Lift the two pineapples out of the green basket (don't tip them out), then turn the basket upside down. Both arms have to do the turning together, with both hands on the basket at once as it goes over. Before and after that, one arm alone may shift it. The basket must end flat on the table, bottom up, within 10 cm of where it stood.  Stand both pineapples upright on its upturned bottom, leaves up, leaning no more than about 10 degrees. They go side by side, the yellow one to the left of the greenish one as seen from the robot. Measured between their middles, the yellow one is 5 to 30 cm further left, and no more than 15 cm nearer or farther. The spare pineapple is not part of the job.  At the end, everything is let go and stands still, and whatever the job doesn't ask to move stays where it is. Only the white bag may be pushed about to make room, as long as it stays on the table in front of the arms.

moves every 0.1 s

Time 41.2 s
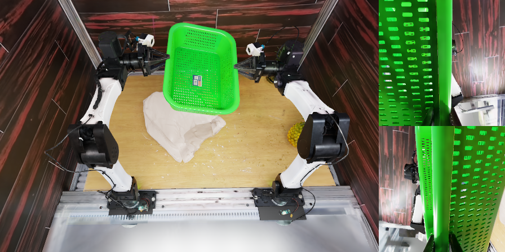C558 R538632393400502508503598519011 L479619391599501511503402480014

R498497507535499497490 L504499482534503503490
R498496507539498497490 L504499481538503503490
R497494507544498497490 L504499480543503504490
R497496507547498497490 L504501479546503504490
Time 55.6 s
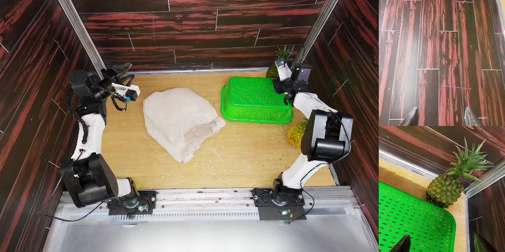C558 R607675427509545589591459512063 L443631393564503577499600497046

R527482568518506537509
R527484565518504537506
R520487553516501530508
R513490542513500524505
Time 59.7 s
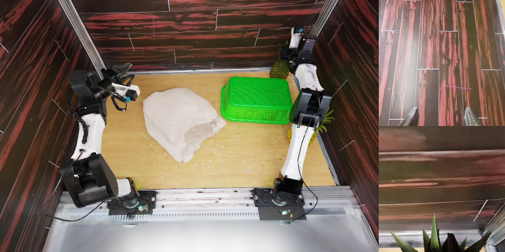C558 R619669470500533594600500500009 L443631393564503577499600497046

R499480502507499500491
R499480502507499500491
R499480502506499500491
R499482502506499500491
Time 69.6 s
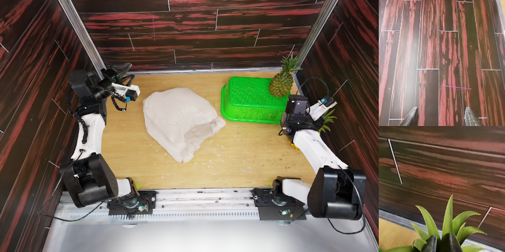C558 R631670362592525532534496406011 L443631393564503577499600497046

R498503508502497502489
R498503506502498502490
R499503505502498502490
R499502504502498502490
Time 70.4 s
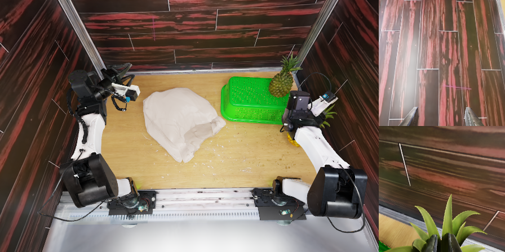C558 R630665366589528536538498407010 L443631393564503577499600497046

R501460495
R501474491
R501487489498502498490
R502488490499503498490
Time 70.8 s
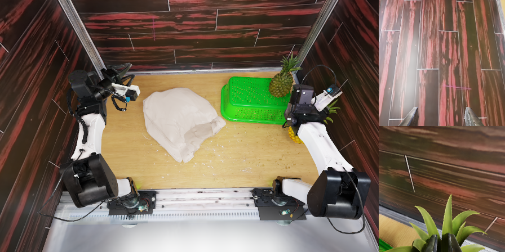C558 R630661366589529536539498408010 L443631393564503577499600497046

R502486491501503497490
R502485491501503497490
R502485493502503497490
R502487494501503497490
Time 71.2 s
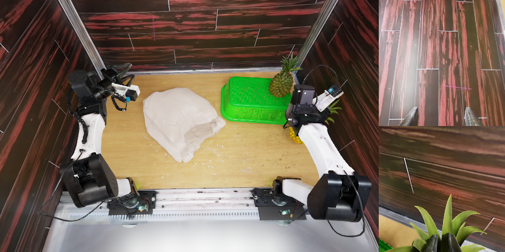C558 R630659365589528536538499408010 L443631393564503577499600497046

R502491496501503498490
R502496498
R501499499
hold
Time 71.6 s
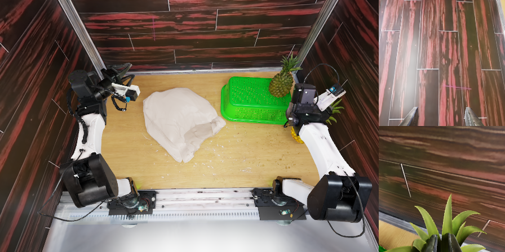C558 R631657364590526534536499407010 L443631393564503577499600497046

hold
hold
hold
R496490505499497500490
R491479509499495501491
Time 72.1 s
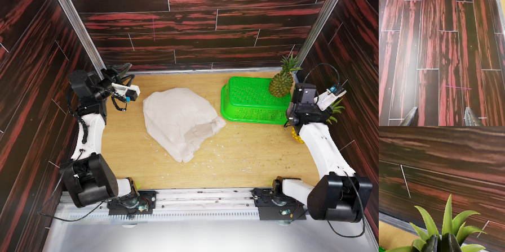C558 R630655364590526534536499407010 L443631393564503577499600497046

R476472522498489502491
R460475533496483504491
R446484541494478506491
R441490543493477507491
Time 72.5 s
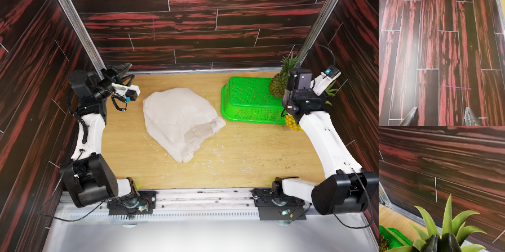C558 R618642375583527549551500414010 L443631393564503577499600497046

R438492544494478507491
R437492545495479507491
R438495548496482506490
R439496550496483506491
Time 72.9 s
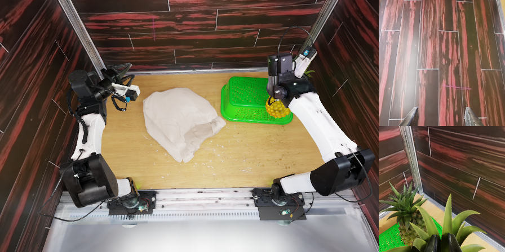C558 R598635390570531565568502426010 L443631393564503577499600497046

R444498556497486504491
R447499560498487503491
R454500565499490500491
R457499568500492497491
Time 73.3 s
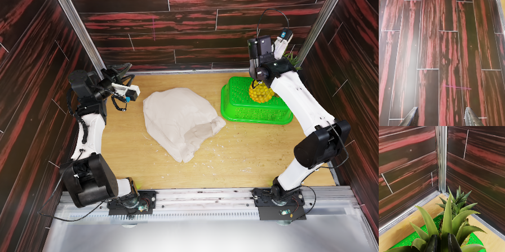C558 R582632409562532572575503434010 L443631393564503577499600497046

R463505566500494495491
R468510562501496493491
R479520542501497494491
R488526524501499495491
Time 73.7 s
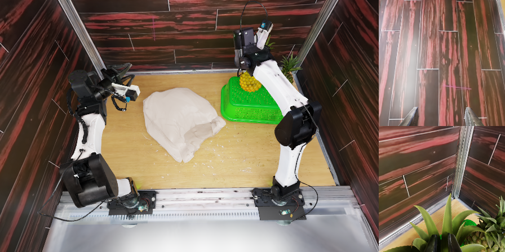C558 R574636426561529574577499437010 L443631393564503577499600497046

R494524510502499497491
R496522505
R496517503
R496509502503499501491
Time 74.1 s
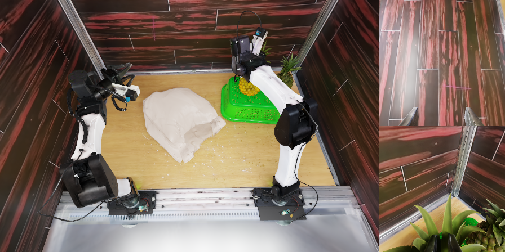C558 R573644429562528573577495437010 L443631393564503577499600497046

R497502501504499502491
R497502500503499502491
R497503500502499502540
R497503500502498502540
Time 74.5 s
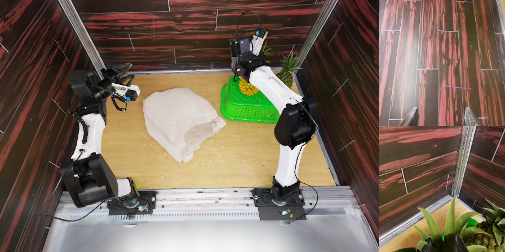C558 R573644429563526573577496436020 L443631393564503577499600497046

R497503499501498502540
R497504499500498501540
R497503499500498501535
R497501499500498501516
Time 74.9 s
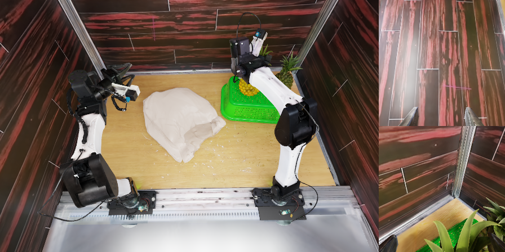C558 R573645429563526574577496436087 L443631393564503577499600497046

R497500500
R497500500
R498501501
hold
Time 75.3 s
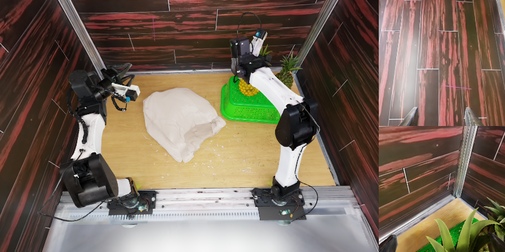C558 R573644429561526575578498437088 L443631393564503577499600497046

hold
hold
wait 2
R494496492
R487492483
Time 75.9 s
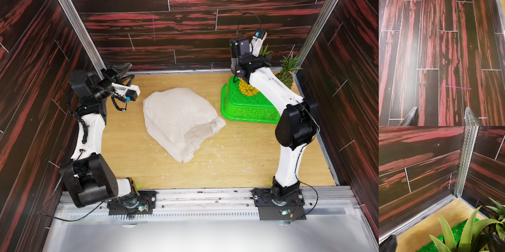C558 R571644428560527575579498438088 L443631393564503577499600497046

R477485470
R473478459
R473475454500504499500
R476473452501505499500
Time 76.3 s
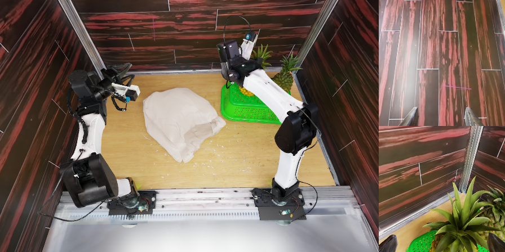C558 R559639418556527578581499442088 L443631393564503577499600497046

R483478457500506498500
R490483462499507497500
R501490475499507496500
R507497486499507495500
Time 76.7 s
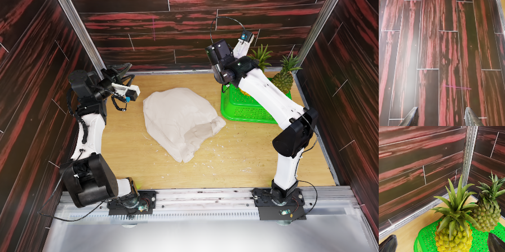C558 R552632408556527578581503441088 L443631393564503577499600497046

R509507494497506494500
R508506497497505494500
R506505499498504495500
R505504500498504495500
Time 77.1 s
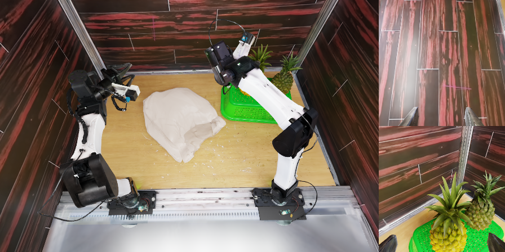C558 R554632406559527576579501439088 L443631393564503577499600497046

R504503501499503496500
R502504502499502497500
R501503502
R500502502
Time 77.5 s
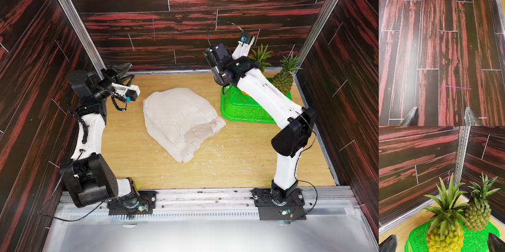C558 R554633406561526575578498437088 L443631393564503577499600497046

R499502501
hold
hold
hold
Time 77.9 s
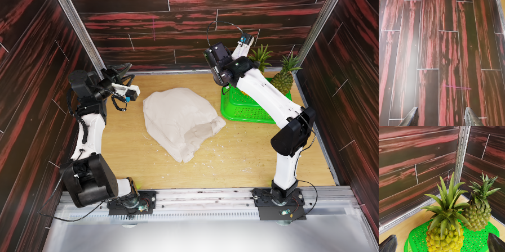C558 R554633406561526575578498437088 L443631393564503577499600497046

hold
hold
hold
hold
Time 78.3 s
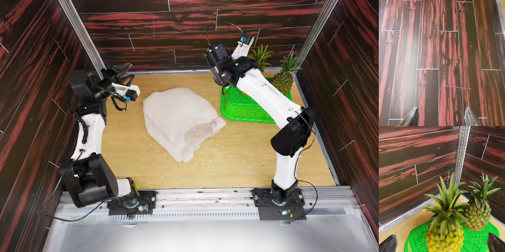C558 R554633406561526575578498437088 L443631393564503577499600497046

hold
hold
hold
hold
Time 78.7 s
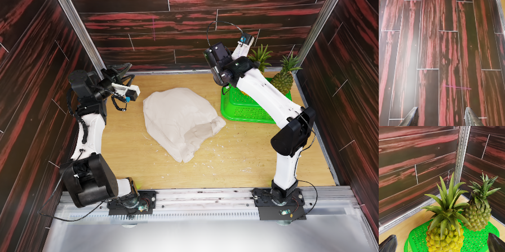C558 R554633406561526575578498437088 L443631393564503577499600497046

hold
hold
hold
hold
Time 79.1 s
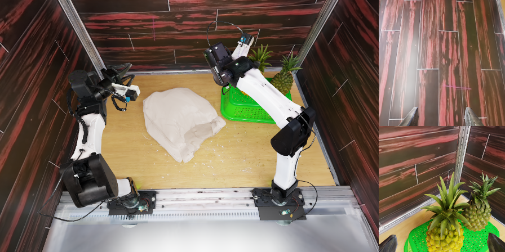C558 R554633406561526575578498437088 L443631393564503577499600497046

done
